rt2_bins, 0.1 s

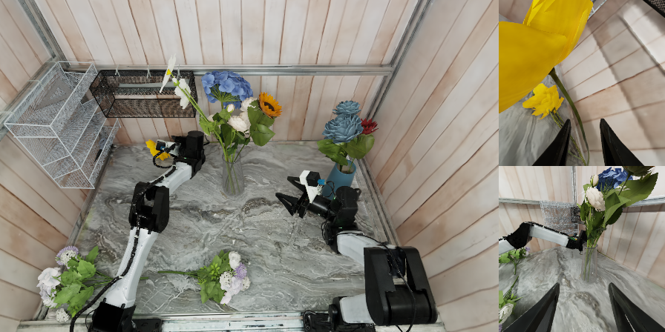R 345 -168 226, 58 82 -1, 82 -58 -2, 70. L 680 255 95, 71 67 -21, 54 -34 77, 38. Camera -117 -42 901, 63 -2 -77, -3 -100 0

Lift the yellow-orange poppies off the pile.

0 128 128 128 128 128 128 64 128 128 128 128 129 128 150
